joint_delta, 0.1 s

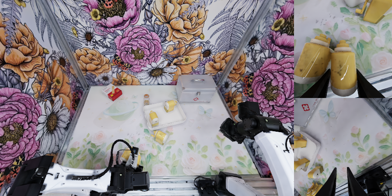R joints -11 62 61 -69 -4 35, 220 -335 192, 35 0 -94, -66 -71 -25, 25. L joints -86 66 28 -40 -32 -68, 99 122 56, 54 -14 -83, -26 -97 0, 57. Camera -62 58 798, 65 -1 -76, -1 -100 0

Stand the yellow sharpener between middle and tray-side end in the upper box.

R500500500500500500501 L501508501508502500497
